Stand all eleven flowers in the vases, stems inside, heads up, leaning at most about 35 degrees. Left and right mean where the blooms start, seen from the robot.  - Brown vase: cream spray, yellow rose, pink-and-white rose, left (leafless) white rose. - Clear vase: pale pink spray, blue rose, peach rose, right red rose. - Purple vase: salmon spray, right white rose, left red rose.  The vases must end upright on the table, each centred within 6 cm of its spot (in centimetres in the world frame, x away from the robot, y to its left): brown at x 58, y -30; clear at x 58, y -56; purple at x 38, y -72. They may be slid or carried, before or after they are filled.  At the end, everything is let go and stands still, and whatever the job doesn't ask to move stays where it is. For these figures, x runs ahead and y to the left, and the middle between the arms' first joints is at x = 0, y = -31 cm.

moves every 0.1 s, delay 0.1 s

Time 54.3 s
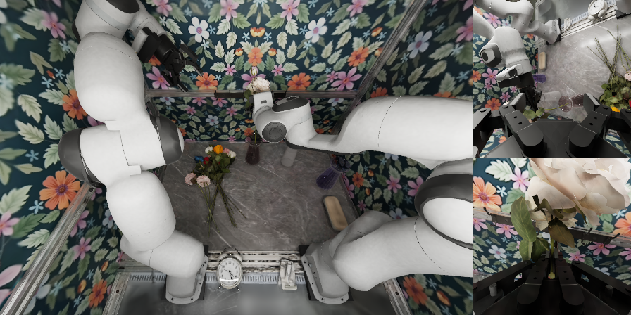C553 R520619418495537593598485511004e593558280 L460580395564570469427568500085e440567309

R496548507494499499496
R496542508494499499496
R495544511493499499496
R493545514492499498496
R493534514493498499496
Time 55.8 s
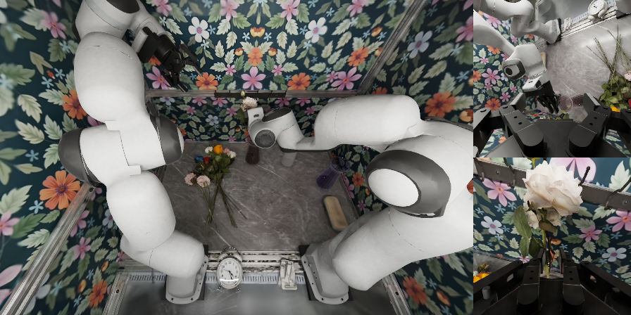C553 R518645423496549587598483514022e582561293 L460580395564570469427568500085e440567309

R501482466
R503477453500499500524
R506476444501499499524
R510476439501500499521
R512479437501500498512
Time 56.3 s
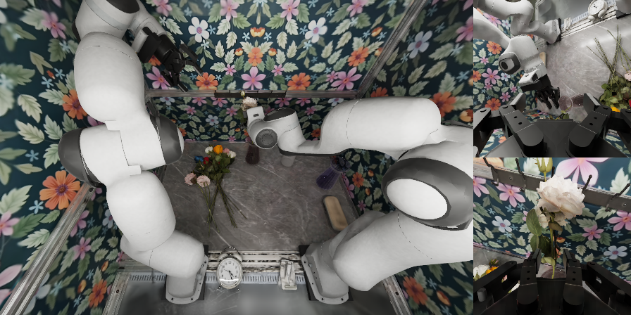C553 R515640415493551586597485517038e587560287 L460580395564570469427568500085e440567309

R513482436
R514485436501500497500e537498445
R515489449502501497500e529500454
R516490450502500497500
R518490450502501497500
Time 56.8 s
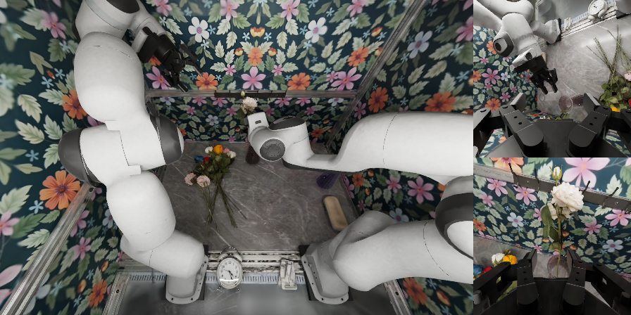C553 R513634397489551585597485521046e596558273 L460580395564570469427568500085e440567309

R517489448502501497500
R517490454502501497500
R517491457502501497500
R516493462502501498500
R515494465502501498500
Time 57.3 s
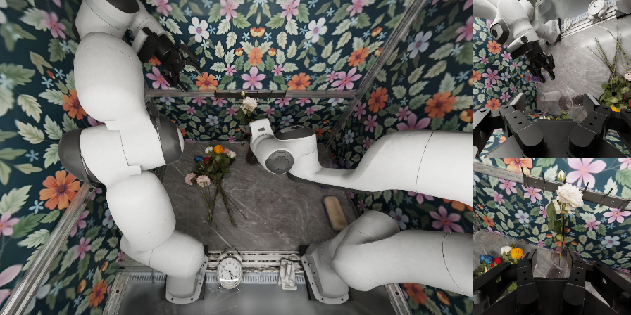C553 R514630383487551585596485523046e604559262 L460580395564570469427568500085e440567309

R515496468502502497500
R514497472502502497500
R514498476502502497500
R513499479502502497500
R513499480501502498500
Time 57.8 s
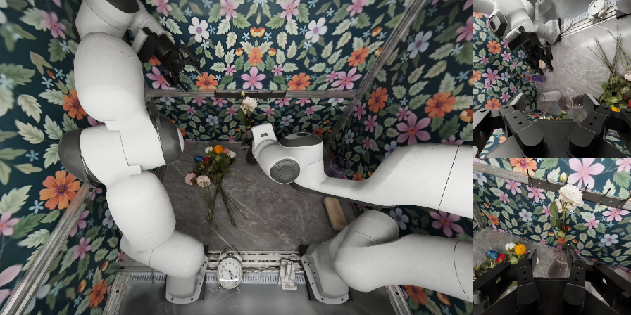C553 R514628376486550585596485525046e609561257 L460580395564570469427568500085e440567309

R513499481501502498500
R513499481501502498500
R513500483502503497500
R513501486502503497500
R512502488502503497500
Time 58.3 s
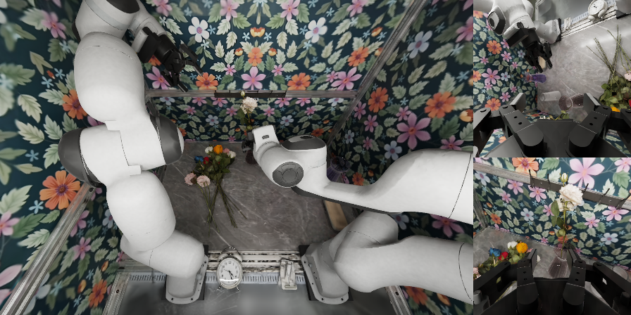C553 R514627372485551585596485525046e612562254 L460580395564570469427568500085e440567309

R512502490501503497500
R512502491501503498500
R512502491501502498500
R510501492
R507500494
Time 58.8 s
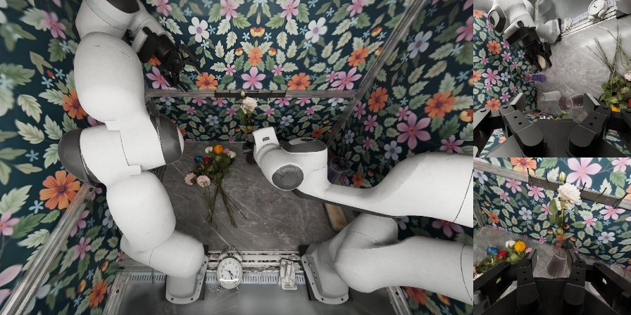C553 R516627371487551585596484524046e613562253 L460580395564570469427568500085e440567309

R504499496
R502499499
hold
R499501502
R498501502
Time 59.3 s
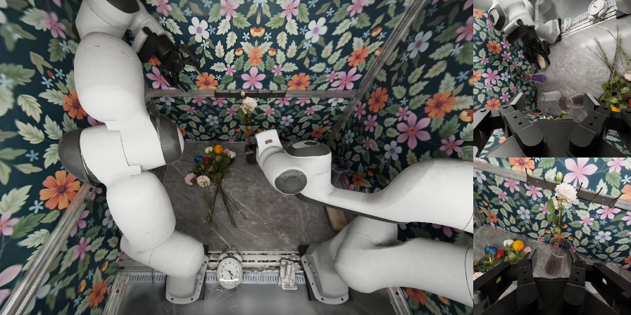C553 R518627369488550586596483523046e615564251 L460580395564570469427568500085e440567309

R498501502
R498501502
R498501502
R498501502
R498501502
R498501502
R498501502
R498500502
R498499502
R498498502
R499498501
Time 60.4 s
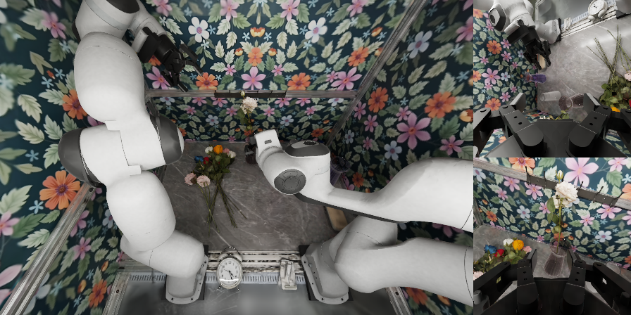C553 R518628369488550586596483523046e615563251 L460580395564570469427568500085e440567309

hold
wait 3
R499500502e498499501
R496498507499502500500e493497506
R492495515498503499500e485493513
R486492525496505498500e476489522
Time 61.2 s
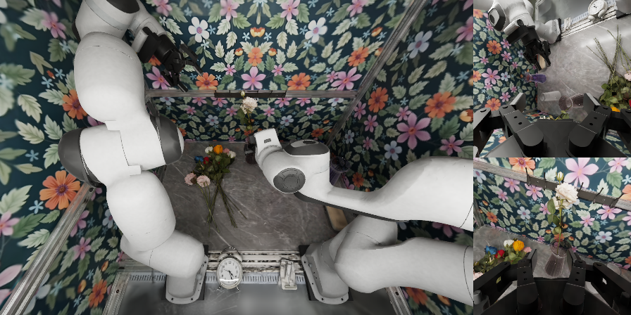C553 R517627370488550586596483523046e613563253 L460580395564570469427568500085e440567309

R480492535493507497500e466487532
R474494544491508496500e456485542
R467498550489509495500e446486551
R461505556487509494500e438490559
R456514558484509494500e432495566
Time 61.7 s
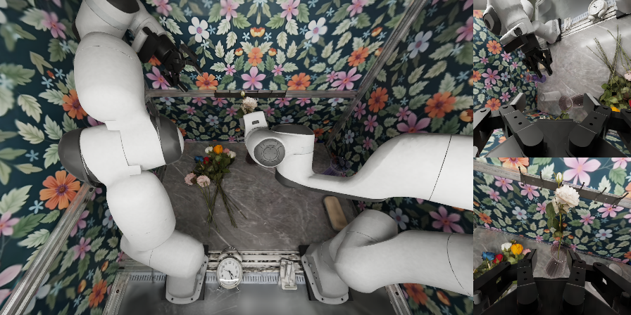C553 R510624381496559581597484516046e603559263 L460580395564570469427568500085e440567309

R450523559482509494500e427502571
R446533558479508494500e424511574
R443543555478506495500e423521576
R440552550476504495500e423531575
R438559543475503496500e426540574
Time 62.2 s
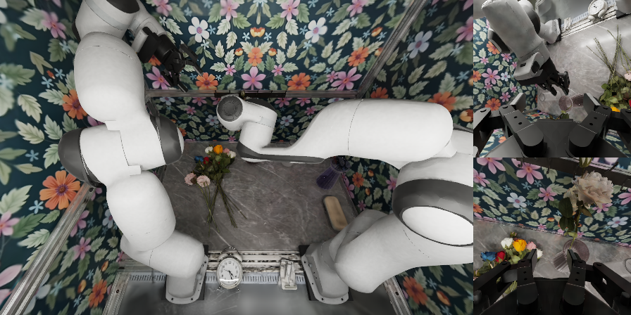C553 R495634400506577563598483511046e580561286 L460580395564570469427568500085e440567309

R438565537474501497500e429549571
R439568530474500499500e435556566
R442570523475498501500e441561561
R445568517476497502500e448564554
R450565511477496503500e455565548
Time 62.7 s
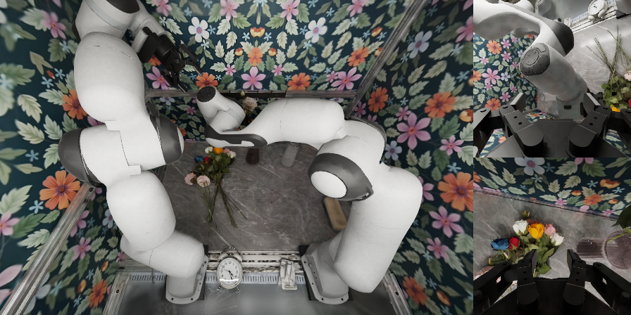C553 R475659409507593535598487515046e558576308 L460580395564570469427568500085e440567309

R454558506479496504500e462563541
R460550503481496504500e469559535
R466541501484496504500e476552528
R473530500488496504500e482543522
R480518500491497503500e488531515
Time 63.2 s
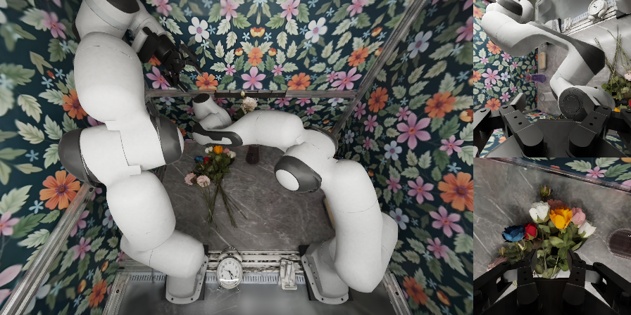C553 R462682410502599511598496520046e546595321 L460580395564570469427568500085e440567309

R488507501494497502500e494520510
R492499500496498501500
R495495500
R497495499
R498496498
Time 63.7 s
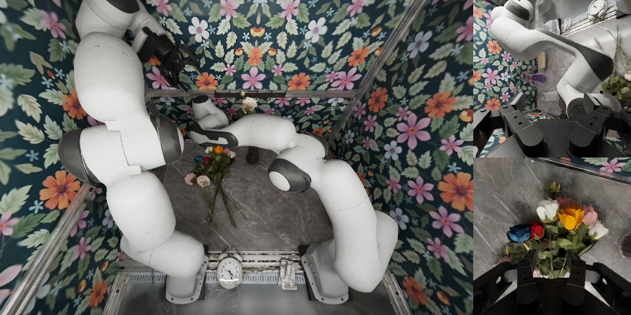C553 R458686411500600507598499522046e544601324 L460580395564570469427568500085e440567309

R499498498
hold
hold
hold
hold
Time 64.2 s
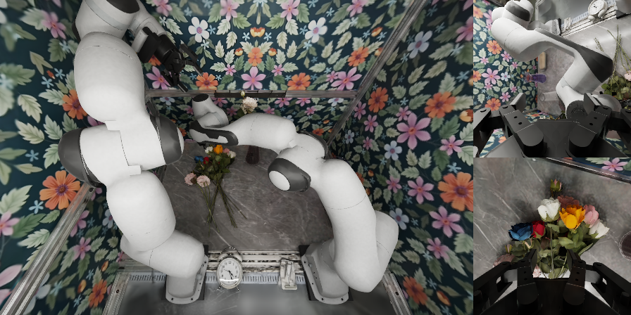C553 R458685410499600505597500523046e544602324 L460580395564570469427568500085e440567309

hold
hold
hold
R499514501501500500480
R498529502501500500480
R498533502501500500484
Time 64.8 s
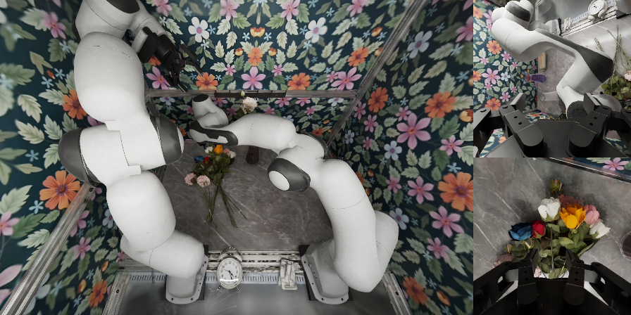C553 R458686410500600504597499523038e543603325 L460580395564570469427568500085e440567309

R496541505502500501493
R494544506
R494537507503500502500
R495535507503500502500
R495530508503500502500
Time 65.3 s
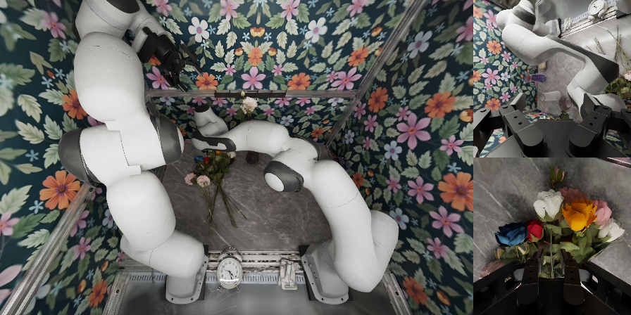C553 R458701410500600503597499523026e542609327 L460580395564570469427568500085e440567309

R495525508503501502500
R495518508503501502500
R495515508503500502500
R495513508503500502500
R495512508503500502500
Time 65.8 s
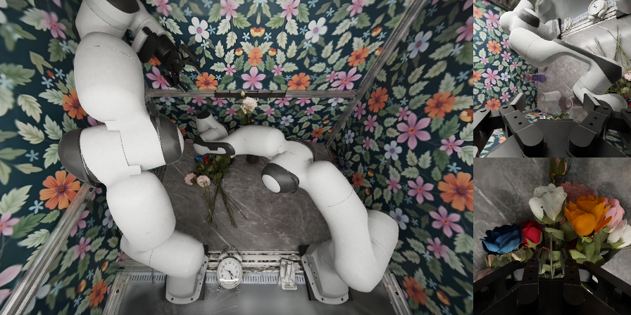C553 R457709410500600502597499523026e540613328 L460580395564570469427568500085e440567309

R495512507503500502500
R495509507503500502500
R495509507503500502500
R495509507503500502500
R496510507504500502500
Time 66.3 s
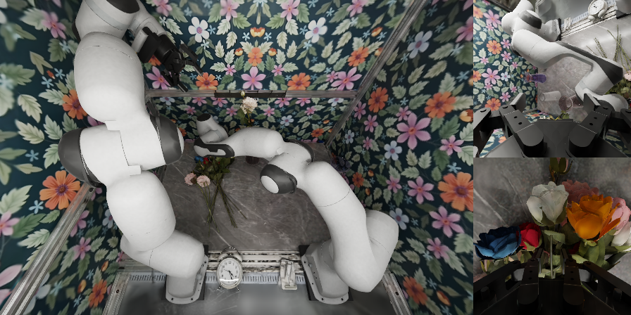C553 R457713410500600502597499523026e540616329 L460580395564570469427568500085e440567309

R496508507504500502500
R496506506503500501500
R497503506503500501500
R497501506503500501500
R497501505503500501500
